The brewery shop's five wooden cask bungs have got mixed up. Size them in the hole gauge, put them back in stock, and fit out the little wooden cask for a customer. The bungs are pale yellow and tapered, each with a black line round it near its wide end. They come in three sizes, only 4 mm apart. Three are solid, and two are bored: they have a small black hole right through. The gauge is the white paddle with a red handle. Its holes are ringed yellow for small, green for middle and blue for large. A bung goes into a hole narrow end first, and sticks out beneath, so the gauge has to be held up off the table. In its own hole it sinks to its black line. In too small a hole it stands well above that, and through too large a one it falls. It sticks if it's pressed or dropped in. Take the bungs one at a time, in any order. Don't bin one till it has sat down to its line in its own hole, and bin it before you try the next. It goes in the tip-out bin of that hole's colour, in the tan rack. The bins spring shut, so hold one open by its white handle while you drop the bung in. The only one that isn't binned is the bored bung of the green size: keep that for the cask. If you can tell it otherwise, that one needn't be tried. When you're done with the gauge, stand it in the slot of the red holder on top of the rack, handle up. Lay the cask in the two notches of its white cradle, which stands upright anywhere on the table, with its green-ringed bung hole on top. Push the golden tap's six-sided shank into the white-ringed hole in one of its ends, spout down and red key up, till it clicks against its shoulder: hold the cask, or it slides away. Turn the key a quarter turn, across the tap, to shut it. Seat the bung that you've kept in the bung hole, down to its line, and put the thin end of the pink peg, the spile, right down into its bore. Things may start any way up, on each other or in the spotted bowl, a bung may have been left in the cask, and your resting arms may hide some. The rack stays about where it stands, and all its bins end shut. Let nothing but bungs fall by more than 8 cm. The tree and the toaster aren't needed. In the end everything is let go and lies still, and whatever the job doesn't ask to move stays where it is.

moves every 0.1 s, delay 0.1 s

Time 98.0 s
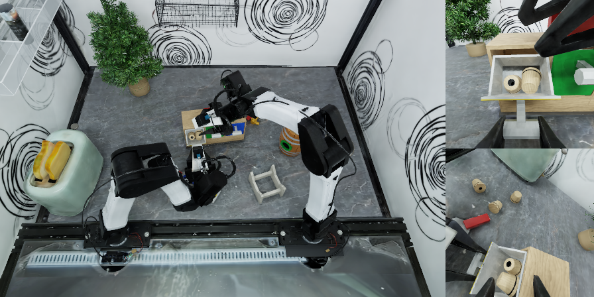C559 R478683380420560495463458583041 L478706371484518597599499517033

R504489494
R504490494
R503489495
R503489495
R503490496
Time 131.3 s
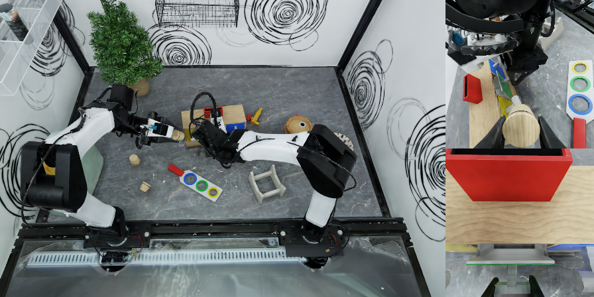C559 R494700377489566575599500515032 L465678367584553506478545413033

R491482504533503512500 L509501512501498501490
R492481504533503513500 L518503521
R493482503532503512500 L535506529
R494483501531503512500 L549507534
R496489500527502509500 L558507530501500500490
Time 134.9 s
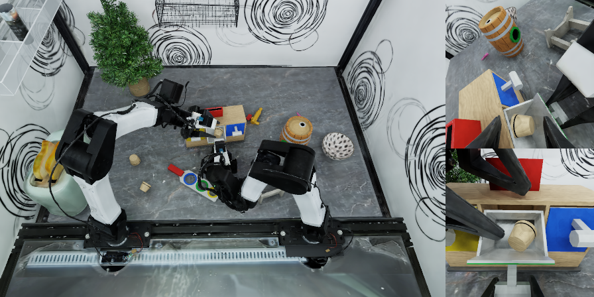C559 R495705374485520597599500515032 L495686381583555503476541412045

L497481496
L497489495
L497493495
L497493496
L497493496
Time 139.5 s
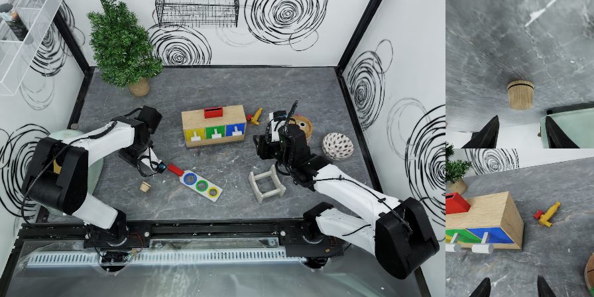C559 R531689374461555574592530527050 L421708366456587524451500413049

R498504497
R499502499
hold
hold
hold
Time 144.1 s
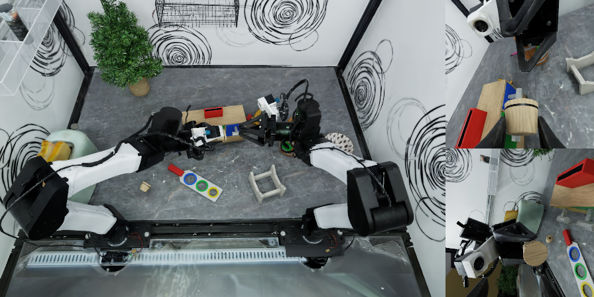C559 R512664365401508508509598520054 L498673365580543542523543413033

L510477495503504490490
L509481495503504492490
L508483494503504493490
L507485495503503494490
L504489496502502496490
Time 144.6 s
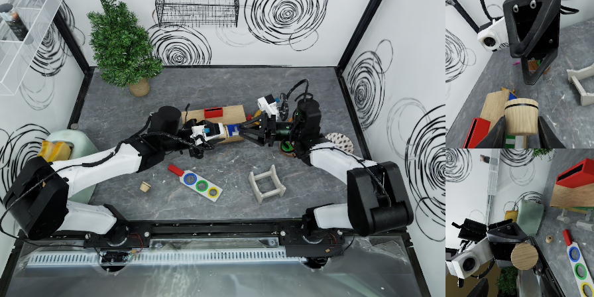C559 R512664365401508508509598520054 L500669364584537540523543413033

L502493498
L500497500
hold
hold
hold
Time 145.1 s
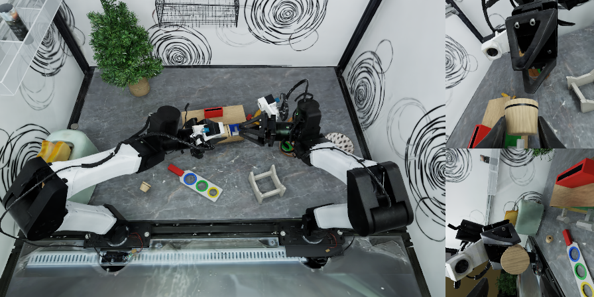C559 R511664365401508507509598520054 L501667364585534540523544413033

hold
R490501501500496501500
R480501503500492501500
R475501503500493501500
R476495503502497501500
R483492501503499502500
R487493503503500501500
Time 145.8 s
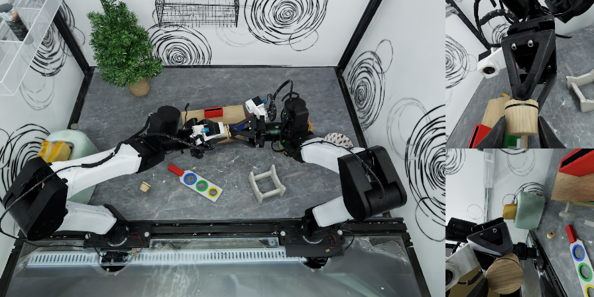C559 R503667363400508498508598518054 L501667364585535540523543413033

R493494505
R496493506
R498493505502502501500
R499493505
R499494504
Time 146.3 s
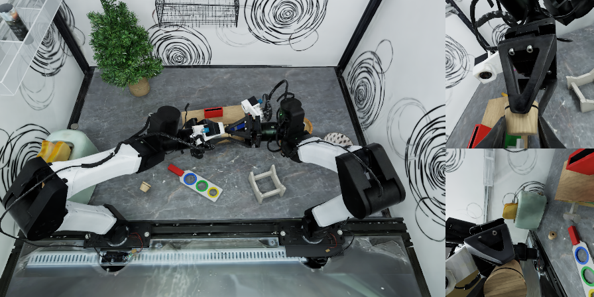C559 R501667364400509498508598518054 L501667364585535540523543413033

R499494504
R500494504501501501473
R500495503501501501473
R500498501500501501486
R500499501500501500491
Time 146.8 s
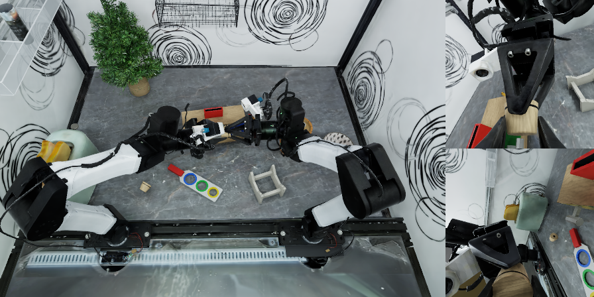C559 R501666364400508499507598519037 L501667364585535540523543413033

R500499501500500500491
R500499500500500500491
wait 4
L500501499499501501518
L500503498499501501518
L491501493498501502513
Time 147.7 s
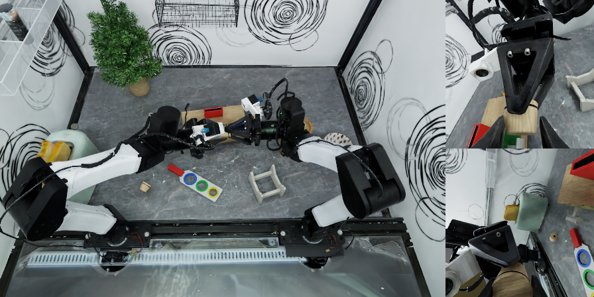C559 R501666365400508500508598519037 L500668364585536540523543413049

L483498488498502502500
L476491486500501500500
L473487488501500499500
L482494492
L491501495
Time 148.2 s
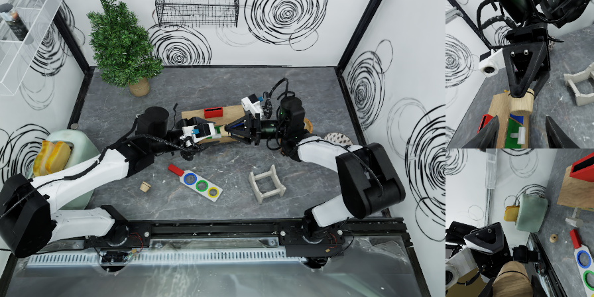C559 R501665365400508500508598519037 L493662360585533542525545414049

L497509496497502502500
L498509497497501502500
L498508498
L499507499
L499505499
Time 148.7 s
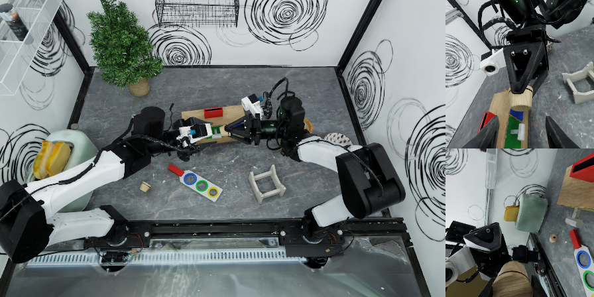C559 R501665365400508500508598519037 L493663359585535540523544413049

L499502500
L500502500
hold
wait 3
R501503501499501499490 L488508513496492502500
R501506504499503498490 L475516525492484504500
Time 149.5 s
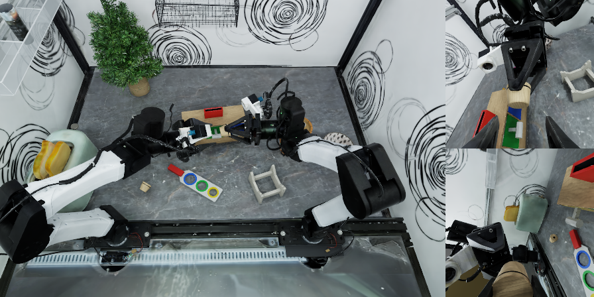C559 R501666365400508500508598519037 L491664361584536541525543413049

R491516513499506492490 L454525541487473507500
R480524522499510486490 L440531550483465508500
R465536525502510475490 L428533550482460508500
R457549525504509465490 L423532546482458508500
R458560515509505456490 L418529538483458507500
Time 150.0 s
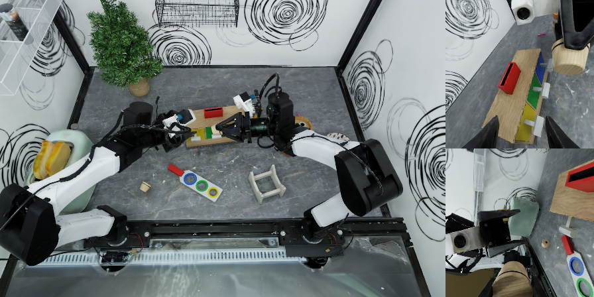C559 R490669369403523504524594523037 L469674377559551562554532422049

R464566505513501450490 L414527532484457507500
R476573491518494445490 L414521524486459506500
R485578481521488442490 L415517519487460505500
R499580473524481440490 L429509513491467504500
R509579468525475439490 L442503509494473503500
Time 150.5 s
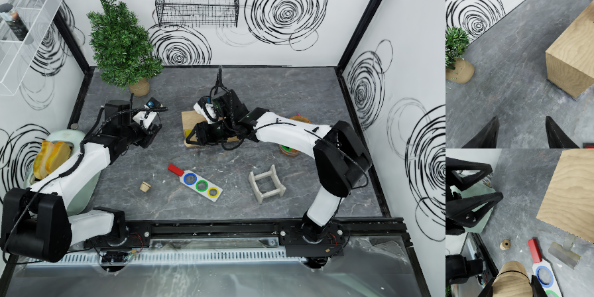C559 R471690361435575505565553554037 L434686386517569570585525454049

R511568468525472445490 L466497506497483502500
R509555470524471451490 L482493505500490501500
R512546478518476462490 L492491506501494500500
R514541485513482471490 L495490506502496500500
R518536496508491480490 L495490506502496500500
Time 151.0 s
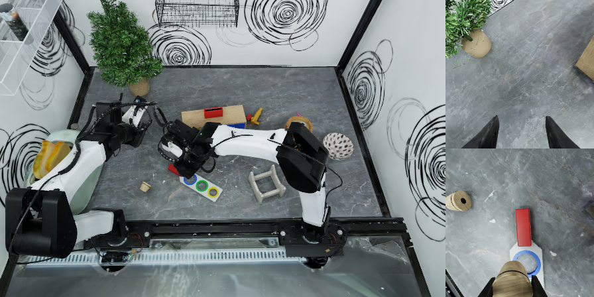C559 R467705347469595509555510583037 L429688386511571569589524461049

R516532503505497486490 L495489506502496500500
R512523505504500491490 L496490505502497500500
R511519504502501492490 L497494503
R511518504501501493490 L498499501
R510518503500502493490
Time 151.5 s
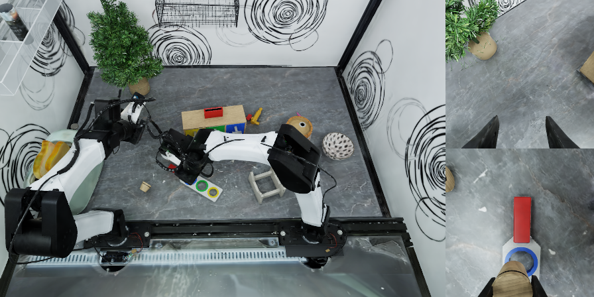C559 R469708348475596512552502586037 L428685387509570571590525464049

R510518502500502494490
R510518502500502494490
R509515502500502495490
R507510501500501496490
R504505500
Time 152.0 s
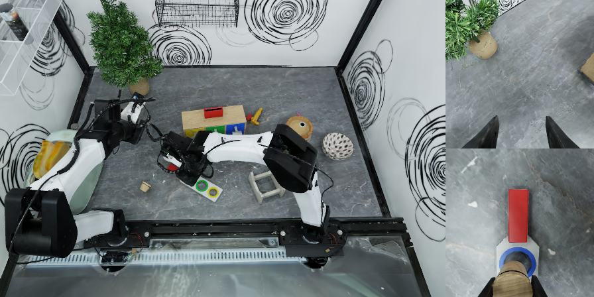C559 R471713348480597512552500585037 L428685387509570571590525464049

R502501500
hold
hold
hold
hold
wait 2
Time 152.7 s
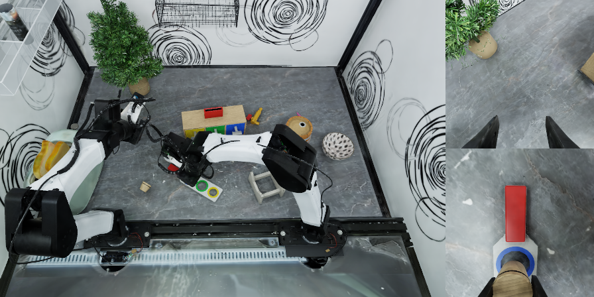C559 R472713348481597513552499585037 L428685387509570571590525464049

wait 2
R499501501500500501490
R499503503500500502490
R498502503
R498501503
R495499503
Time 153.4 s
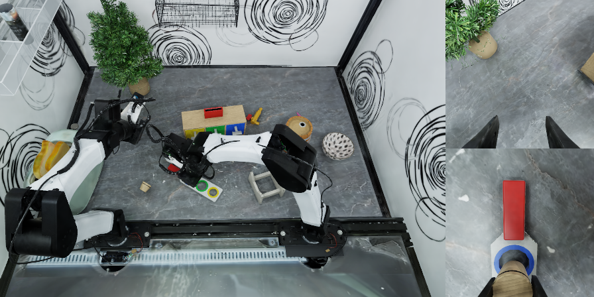C559 R472714348482598512553499585037 L428685387509570571590525464049

R495499502
R495501502
R495504502
R496505502
R497505501
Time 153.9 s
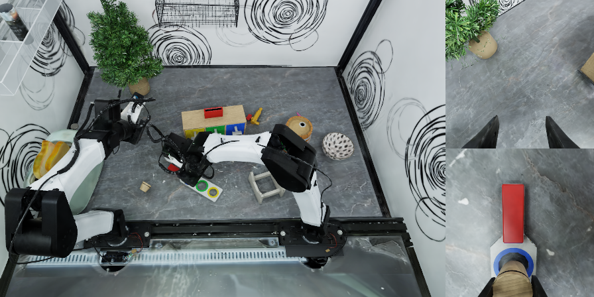C559 R472715349481597513553499585037 L428685387509570571590525464049

R498505501
R498504501
R498505501
R499506501
R499505501
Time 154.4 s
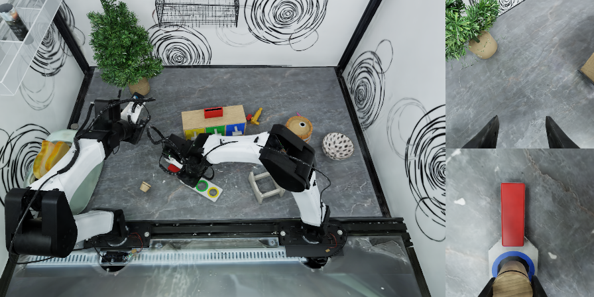C559 R472716349481597513553499585037 L428685387509570571590525464049

R499503501
R500503500500500501518
R500503500499500501518
R502499499499500500513
R502494499
